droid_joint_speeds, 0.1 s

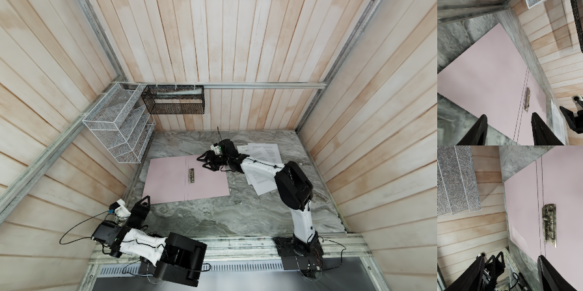R joints 41 122 87 4 -35 71, 378 145 138, 16 89 -42, -9 -41 -91, 60. L joints 76 42 16 -35 65 -1, 183 402 107, 92 -3 -38, 32 -51 80, 49. Camera -50 62 802, 63 -1 -77, -2 -100 0

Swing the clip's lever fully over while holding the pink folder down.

[0.02, 0.09, -0.08, 0.12, 0.07, 0.02, 0.36, -1.58, -0.52, -0.23, 0.78, -1.30, -0.89, 0.53]
